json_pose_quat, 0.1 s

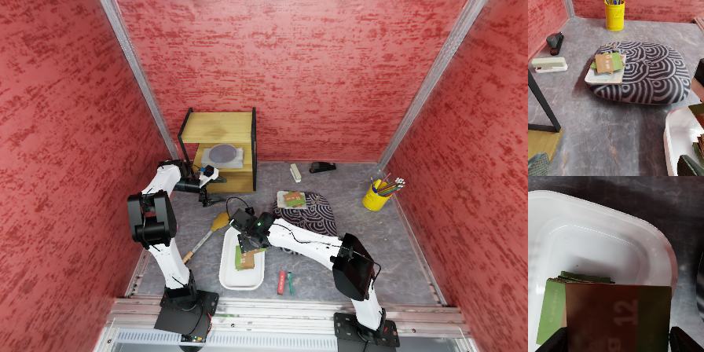R 210 99 103, 26 16 -95, 43 -90 -3, 67. L 362 249 205, 22 -91 -36, -97 -23 -1, 87. Camera -118 13 883, 64 10 -76, 14 -99 -1
{"right": {"position": [0.210, 0.099, 0.103], "rotation": [0.049, -0.965, -0.215, -0.145], "gripper": 0.067}, "left": {"position": [0.362, 0.249, 0.205], "rotation": [0.348, 0.645, -0.514, 0.446], "gripper": 0.087}}

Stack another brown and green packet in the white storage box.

{"right": {"position": [0.193, 0.108, 0.113], "rotation": [0.035, -0.973, -0.155, -0.170], "gripper": 0.057}, "left": {"rotation": [0.348, 0.645, -0.514, 0.447]}}
